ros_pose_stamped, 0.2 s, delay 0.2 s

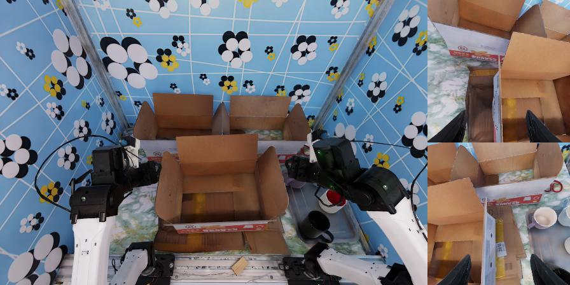R 233 -204 359, 71 15 -68, 1 -98 -20, 66. L 225 273 332, 73 -22 -65, -1 -95 32, 65. Camera -124 62 886, 64 1 -76, 2 -100 1
right_pose: {position: {x: 0.2330, y: -0.2041, z: 0.3595}, orientation: {x: -0.917, y: 0.035, z: -0.386, w: 0.094}}
right_gripper: {position: 0.0658}
left_pose: {position: {x: 0.2253, y: 0.2730, z: 0.3325}, orientation: {x: 0.906, y: 0.060, z: 0.393, w: 0.149}}
left_gripper: {position: 0.0652}

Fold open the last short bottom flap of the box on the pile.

right_pose: {position: {x: 0.2324, y: -0.2953, z: 0.3850}, orientation: {x: -0.910, y: -0.023, z: -0.413, w: 0.001}}
right_gripper: {position: 0.0923}
left_pose: {position: {x: 0.2277, y: 0.3061, z: 0.3818}, orientation: {x: 0.911, y: -0.001, z: 0.412, w: -0.002}}
left_gripper: {position: 0.0924}
